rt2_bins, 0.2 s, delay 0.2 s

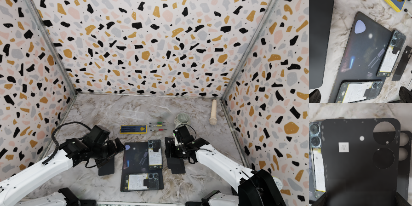R 245 -155 73, 31 27 -91, 5 -96 -26, 78. L 208 131 125, 31 -39 -87, 40 -77 49, 100. Camera -99 -40 831, 68 -1 -74, 1 -100 3

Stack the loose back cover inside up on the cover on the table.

0 129 127 116 125 126 128 91 134 141 124 150 142 116 11
